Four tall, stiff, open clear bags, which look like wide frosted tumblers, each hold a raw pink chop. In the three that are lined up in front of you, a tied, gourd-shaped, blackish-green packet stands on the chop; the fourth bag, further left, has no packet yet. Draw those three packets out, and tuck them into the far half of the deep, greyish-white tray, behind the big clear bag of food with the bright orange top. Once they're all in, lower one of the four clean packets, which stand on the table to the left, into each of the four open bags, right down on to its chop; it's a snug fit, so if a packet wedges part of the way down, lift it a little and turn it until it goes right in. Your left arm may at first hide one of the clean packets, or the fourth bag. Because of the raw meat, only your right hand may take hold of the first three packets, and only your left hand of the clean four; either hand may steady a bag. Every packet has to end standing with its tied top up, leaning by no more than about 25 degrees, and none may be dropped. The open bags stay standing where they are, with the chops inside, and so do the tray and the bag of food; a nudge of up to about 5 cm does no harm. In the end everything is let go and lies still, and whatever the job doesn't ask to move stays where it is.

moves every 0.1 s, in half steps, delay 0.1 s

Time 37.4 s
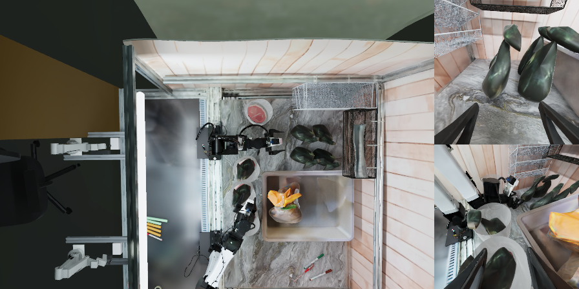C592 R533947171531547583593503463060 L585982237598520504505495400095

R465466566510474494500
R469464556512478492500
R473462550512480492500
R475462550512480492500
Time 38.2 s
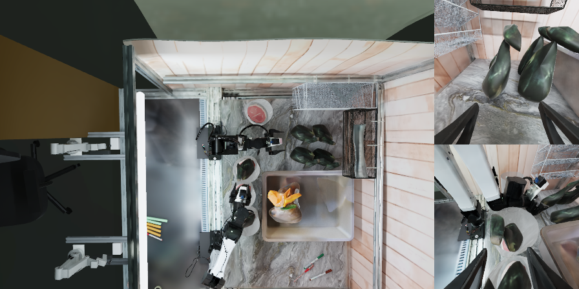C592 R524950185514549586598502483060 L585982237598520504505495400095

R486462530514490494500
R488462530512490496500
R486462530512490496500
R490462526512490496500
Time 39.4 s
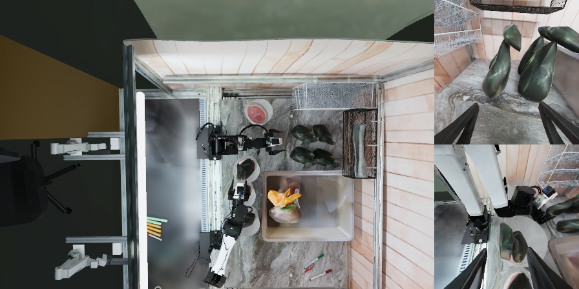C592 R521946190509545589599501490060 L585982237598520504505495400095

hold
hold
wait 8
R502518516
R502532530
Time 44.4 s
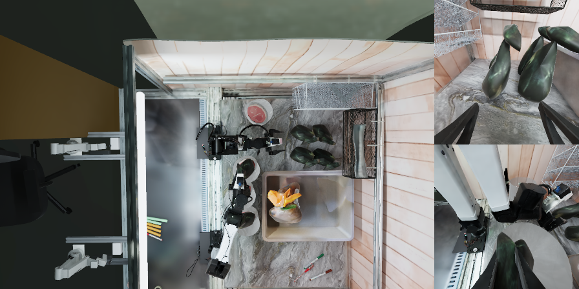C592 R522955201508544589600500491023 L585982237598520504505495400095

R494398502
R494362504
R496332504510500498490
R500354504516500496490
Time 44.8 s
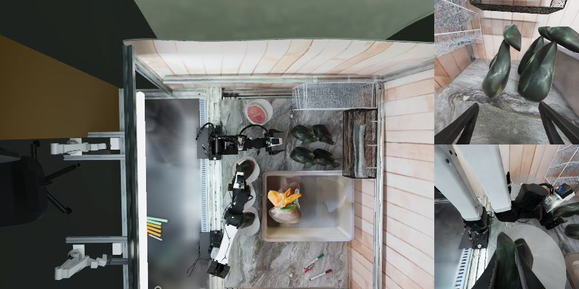C592 R521949201506551586600502492023 L585982237598520504505495400095

R502350502516502496490
R500350498514502496490
R500324498514502496490
R500340498520500494490
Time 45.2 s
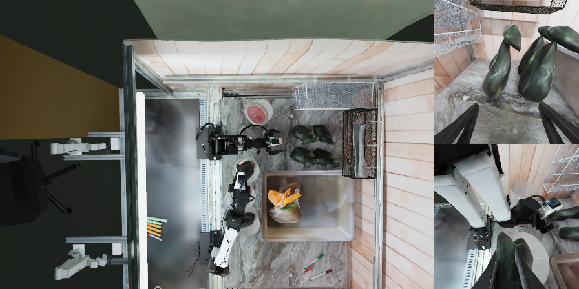C592 R521935202506553585600503491023 L585982237598520504505495400095

R498334494520500494490
R498384492516500494490
R498408494514500494490
R498430490516500494490
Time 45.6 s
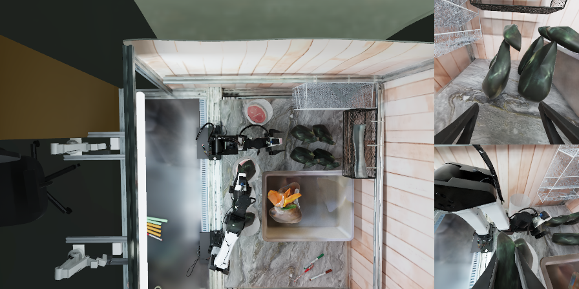C592 R522920203506551586600502491023 L585982237598520504505495400095

R498434492516500494490
R498426496522500494490
R500424496522500492490
R500428498522500492490
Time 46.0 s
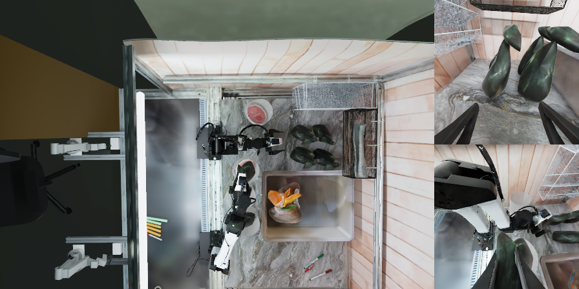C592 R521921202506553585600503491023 L585982237598520504505495400095

R500434498520500494490
R498448496516500494490
R498462496512500496490
R498468496510500496490
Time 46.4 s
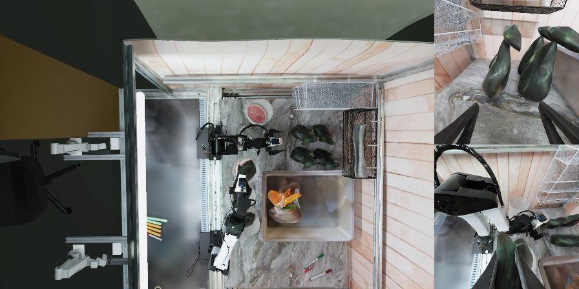C592 R522916203507549587600502491023 L585982237598520504505495400095

R500472498510500496490
R500478500508500498490
R500488500
hold
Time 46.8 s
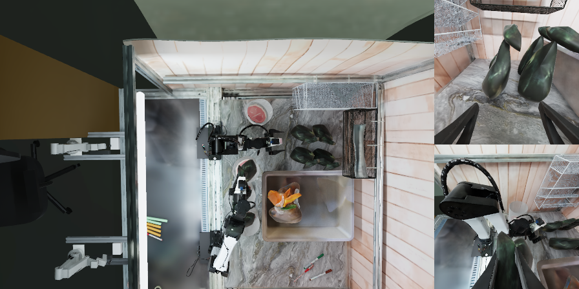C592 R521912202508545589600501491023 L585982237598520504505495400095

R500508502
R500510502
R500508502
R500508502
R500508500
R500508500
R500508500
R500508500
R500508500
R504488502
R506466502
R516456502498502500490
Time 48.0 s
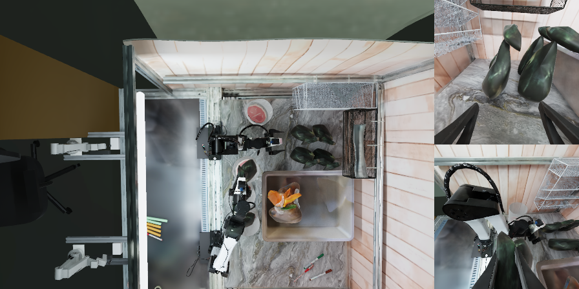C592 R521909202508544590600500491023 L585982237598520504505495400095

R526466504498504502490
R540498503492506504490
R554522507488508506490
R580538509488512506490
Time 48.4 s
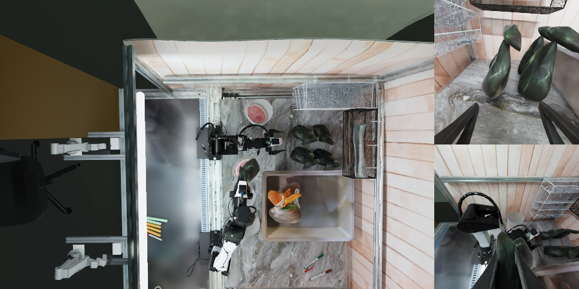C592 R523896202510537592599499490023 L585982237598520504505495400095

R592540511490512504490
R598536511494512504490
R598532511500512502490
R596530511502510500490
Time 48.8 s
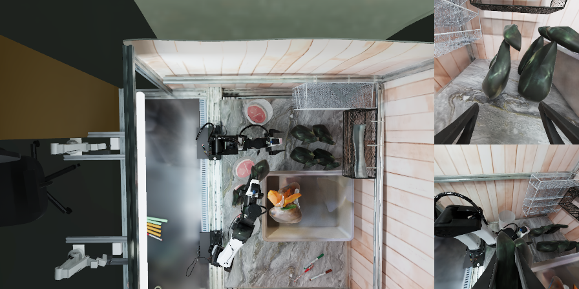C592 R537898202517539590598500481023 L585982237598520504505495400095

R598524515506508498490
R576524519506504498490
R578522521508504496490
R582514517510504494490
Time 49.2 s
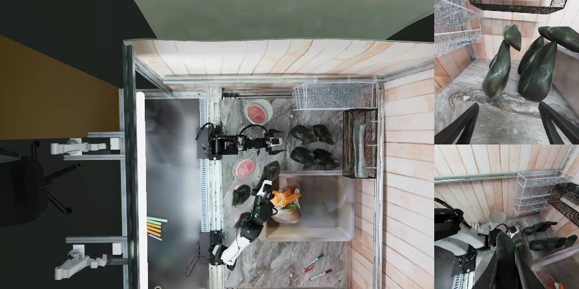C592 R550901202523538590597501475023 L585982237598520504505495400095

R594510513512506492490
R582514513510504494490
R584512509510504492490
R584504507514504490490
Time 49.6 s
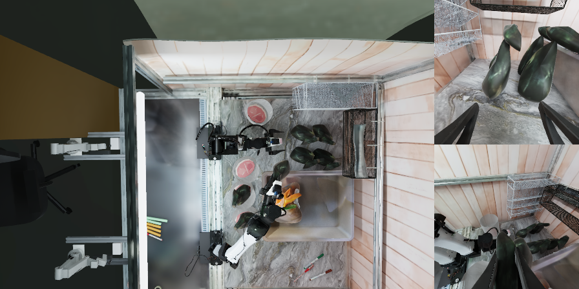C592 R562902202528534590595501470023 L585982237598520504505495400095

R594496503518504488490
R580496503516504488490
R582500497514504488490
R582504493512502488490
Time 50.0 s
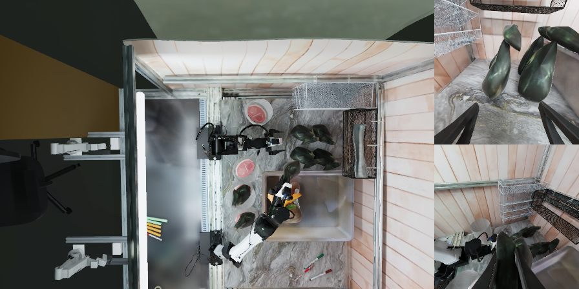C592 R574901200533528590594500466023 L585982237598520504505495400095

R590504489514502488490
R578508491510502490490
R578510479508502490490
R572506469506500488490
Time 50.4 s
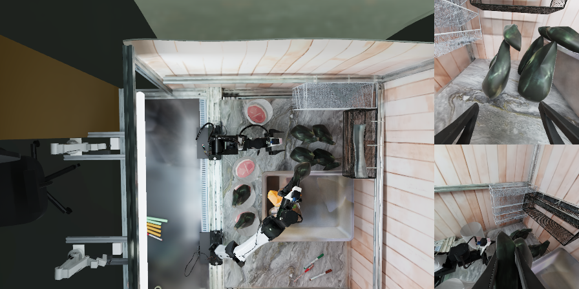C592 R585903197537523590593499462023 L585982237598520504505495400095

R575502459506498488490
R564502467506500488490
R563514463502500490490
R559526461498498492490
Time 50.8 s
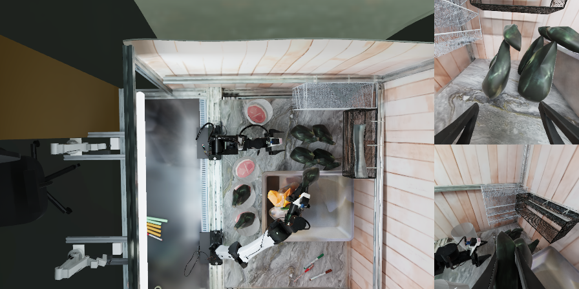C592 R595903190540520589591498459023 L585982237598520504505495400095

R563536453496496494490
R554538465494496496490
R555552461492496498490
R551562459490496500490
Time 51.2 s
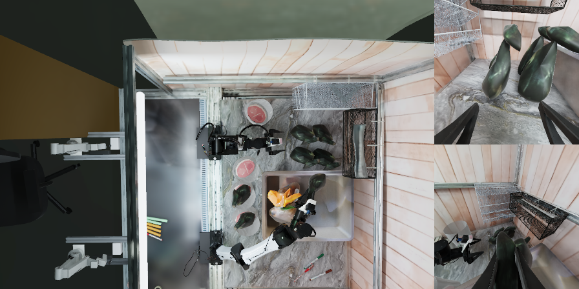C592 R603905183541520589591496458023 L585982237598520504505495400095

R549570455490494502490
R541566463490494504490
R542588469488492508490
R540604475486490510490
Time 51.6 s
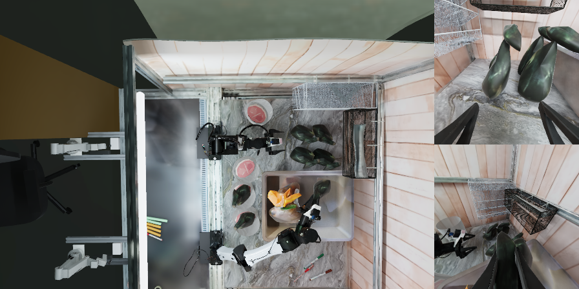C592 R609908176542522588591494458023 L585982237598520504505495400095

R540622475482488514490
R534610482484490514490
R534618488484490516490
R528622494482488518490
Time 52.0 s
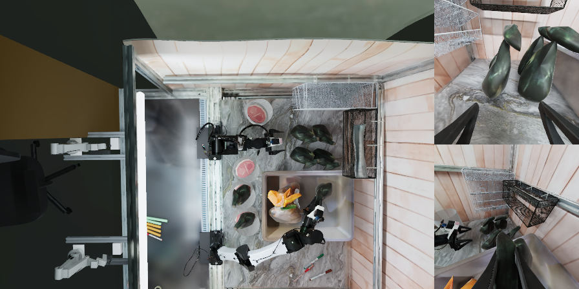C592 R614918172540527588592494460023 L585982237598520504505495400095

R526626500482484518490
R520606498484486516490
R516604500486488514490
R510598504486486514490
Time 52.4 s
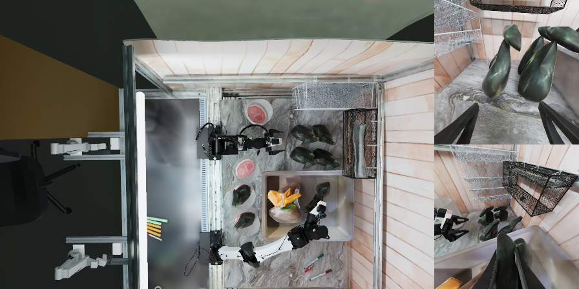C592 R618932173535536587593496464023 L585982237598520504505495400095

R508596510488484512490
R506590510490486512490
R498594504492488514490
R492586500494490514490
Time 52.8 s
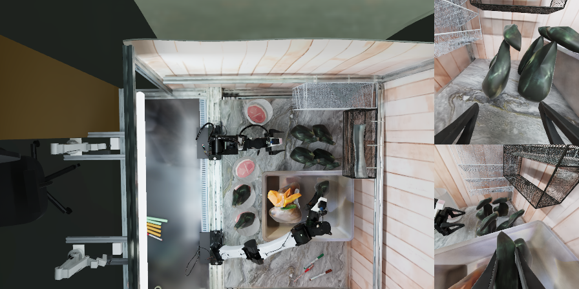C592 R621941174532540586594496467023 L585982237598520504505495400095

R492582500496490512490
R492572500498492510490
R494554500500492504490
R494542500500492502490
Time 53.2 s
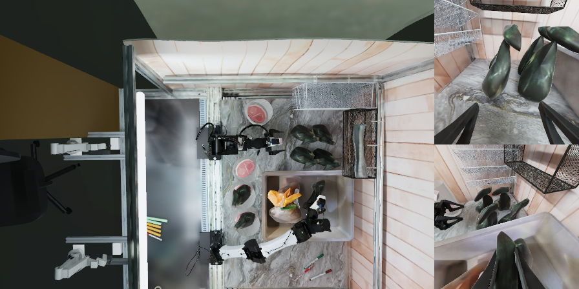C592 R621951174529544585595499468023 L585982237598520504505495400095

R492534498502492502490
R492530498502492502490
R492534498502492504490
R490532498500492504490
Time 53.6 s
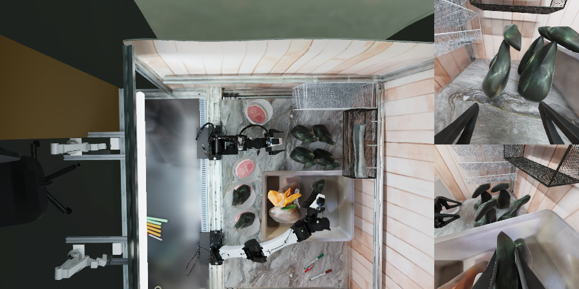C592 R622955175529544585595499468023 L585982237598520504505495400095

R490526498502492504490
R488526496500492504490
R488526496500492506490
R486524496500492506490
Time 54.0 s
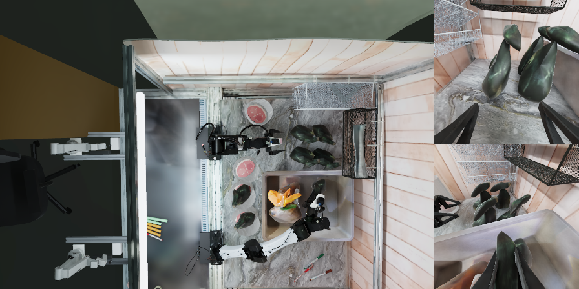C592 R622956175529544585595498468023 L585982237598520504505495400095

R486522496500492506490
R488522496500492506490
R488518496500494508490
R490512498502496506490
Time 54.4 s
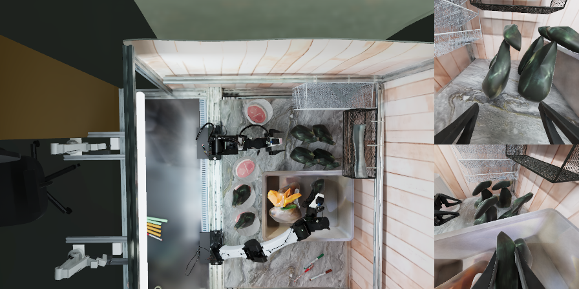C592 R621957175528544585595498470023 L585982237598520504505495400095

R492512496
R496510496
R502494496
R502490496
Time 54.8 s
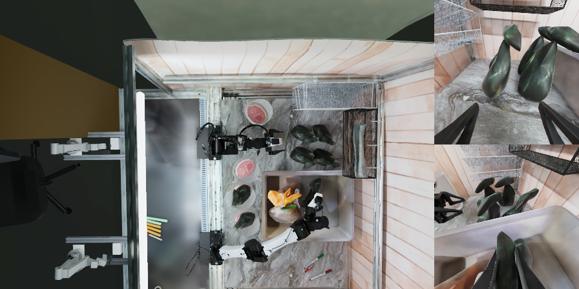C592 R619960175524545586596501472023 L585982237598520504505495400095

R502490496
R502490496
R502490498
R502490498
R500490500
R500492500
R500492500
R500492500
R500498500
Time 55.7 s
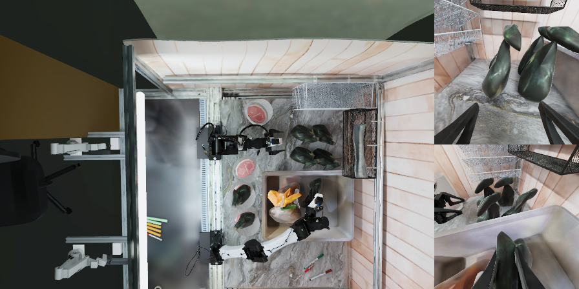C592 R620960175525544586596501472023 L585982237598520504505495400095

R500504500
R500510500
R500516500
R500516500
R502516500
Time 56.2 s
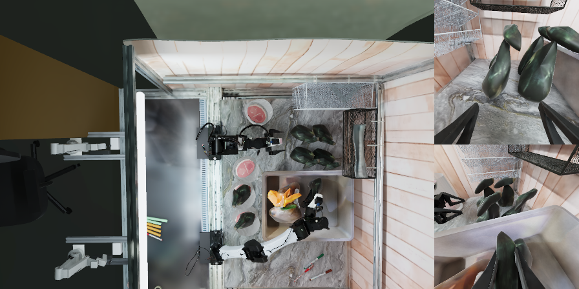C592 R620960175525544586596501472023 L585982237598520504505495400095

R502514500498500500538
R502516500498500500538
R502516500496500500530
R498530498494500506500
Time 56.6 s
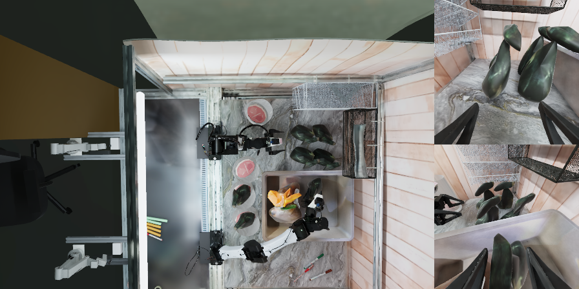C592 R620957175527541587596498472059 L585982237598520504505495400095

R496540498492500510500
R496542498492500512500
R496540498494500512500
R498538498494500510500
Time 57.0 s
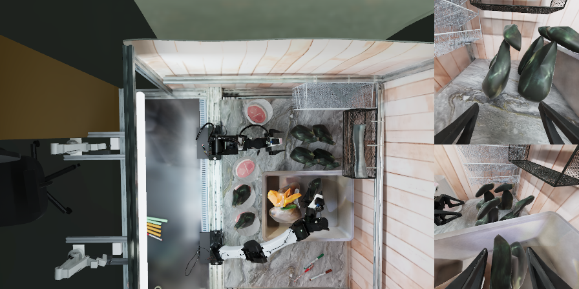C592 R620957175527541587596497472059 L585982237598520504505495400095

R500532500496500508500
R502530500496500506500
R502526500
R504522500
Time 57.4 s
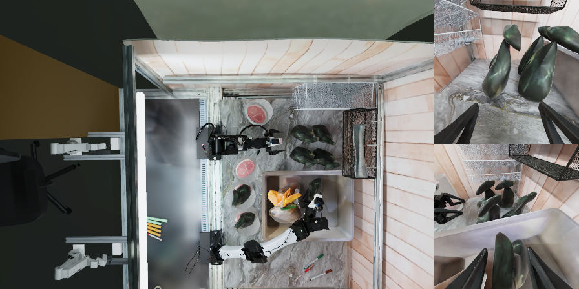C592 R619959175525543587596499472059 L585982237598520504505495400095

R504512500
R502504500
hold
R502496500
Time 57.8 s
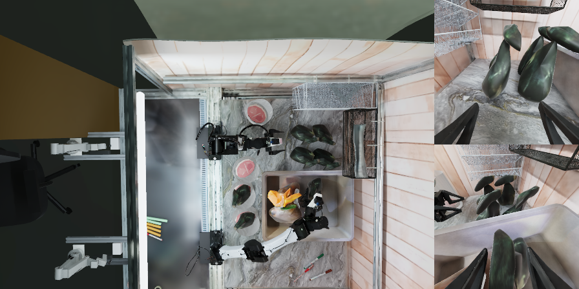C592 R619962175524544586596501472059 L585982237598520504505495400095

R502494500
R502496500
R502496500
R502496500
R502496500
R502496500
R502496500
R496478484
R492460466
R483428436
R471394414
R461360403
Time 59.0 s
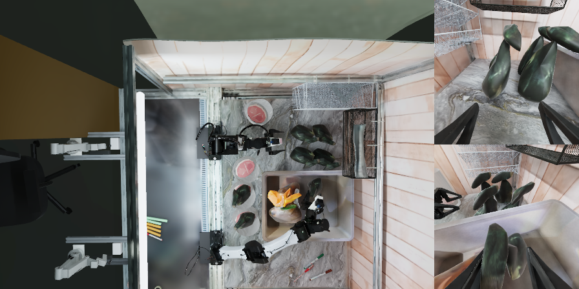C592 R621962169526546585595501470059 L585982237598520504505495400095

R461372435506494496500
R459370437506490496500
R441400451502488502500
R427418453500488506500
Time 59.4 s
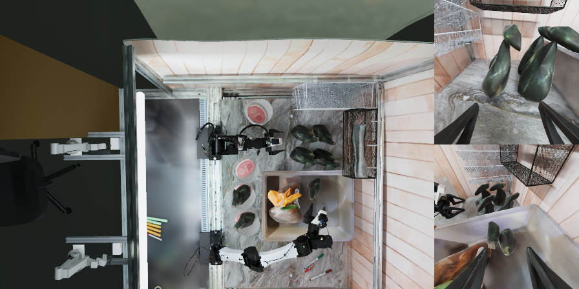C592 R621945156529544585595498469059 L585982237598520504505495400095

R405440461500488508500
R394440465500488508500
R392442474502488506500
R390448484504488502500
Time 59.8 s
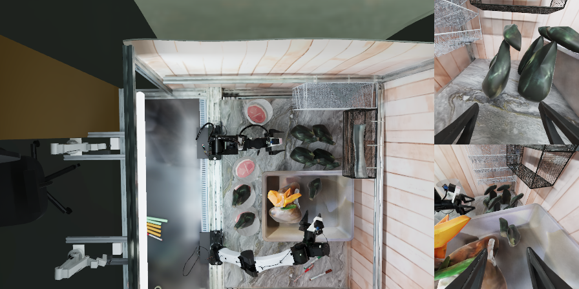C592 R612938149526547585596499471059 L585982237598520504505495400095

R386464490502490504500
R384474492502490506500
R414472499504492502500
R414476503504492500500
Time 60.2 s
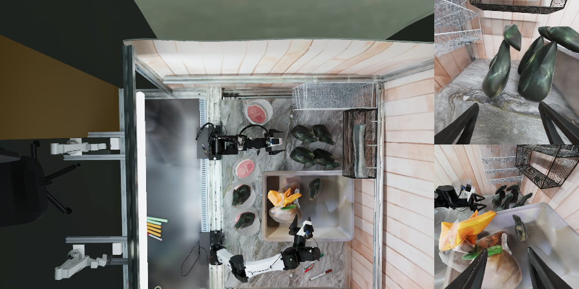C592 R598934146523548585596501473059 L585982237598520504505495400095

R406484507502492500500
R390490512502492502500
R414482513502492498500
R418480511502494498500
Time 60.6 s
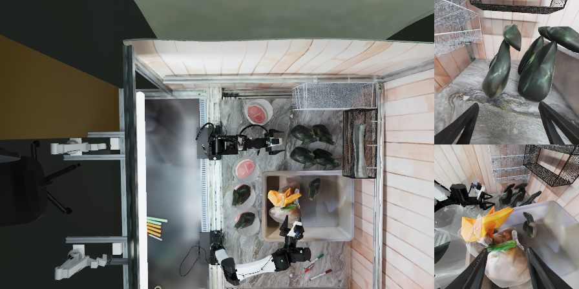C592 R585933146520549585597502476059 L585982237598520504505495400095

R418490511
R400506511
R420498509
R424492509502498500500
